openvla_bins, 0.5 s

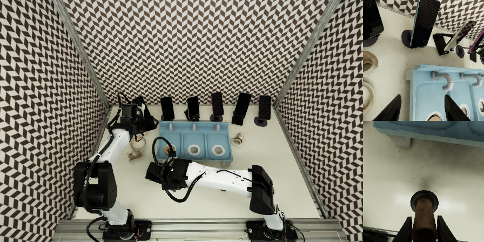R -34 258 775, -7 32 95, 99 -9 10, 28. L -148 13 901, 41 -9 91, 86 -28 -42, 54. Camera 892, -1 -63 -78

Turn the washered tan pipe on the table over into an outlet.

136 105 98 160 98 139 27 157 133 105 95 157 100 146
